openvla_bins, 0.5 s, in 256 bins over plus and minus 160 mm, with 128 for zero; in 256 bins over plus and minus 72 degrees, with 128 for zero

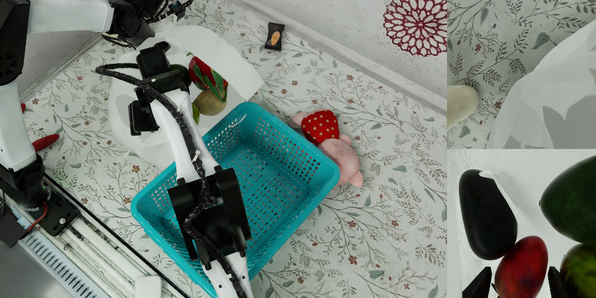R -165 -51 883, -34 22 91, 93 -6 36, 61. L -168 -249 970, 13 2 99, 67 73 -10, 3. Camera 795, 0 -48 -88

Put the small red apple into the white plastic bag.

154 106 58 133 127 128 172 127 129 128 127 128 128 0
